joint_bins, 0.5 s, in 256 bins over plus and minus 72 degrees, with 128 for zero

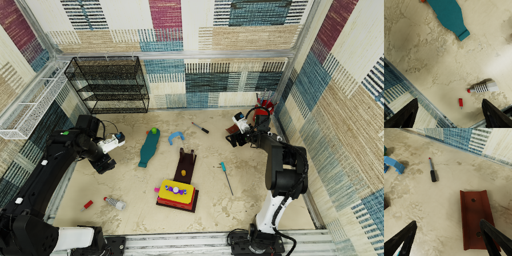R joints -9 105 65 -8 -34 -28, 466 -285 104, 62 46 -63, 55 -83 -6, 92. L joints -5 77 76 -71 -2 46, 282 283 208, 29 0 -96, -74 -63 -23, 88. Camera -122 -65 881, 63 0 -77, -3 -100 -2

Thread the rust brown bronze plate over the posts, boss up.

118 138 125 149 121 126 253 128 128 128 128 128 128 237
